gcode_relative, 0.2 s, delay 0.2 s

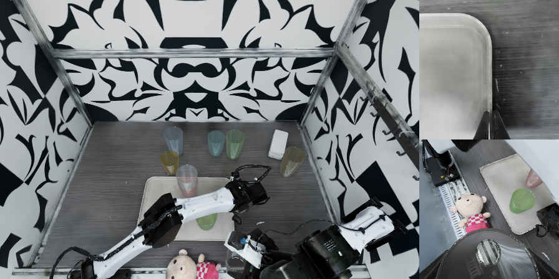R 22 -135 268, 30 64 -71, 91 -42 1, 81. L 277 -162 23, 42 0 -91, -3 -100 -2, 4. Camera -110 -50 919, 63 -2 -78, -1 -100 1

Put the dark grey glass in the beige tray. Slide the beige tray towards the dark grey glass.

T1 G91 G1 X0.0 Y0.0 Z0.0 A0.0 B0.0 C0.0 S59.8
T2 G91 G1 X0.2 Y0.0 Z-0.3 A0.0 B0.0 C0.0 S0.0
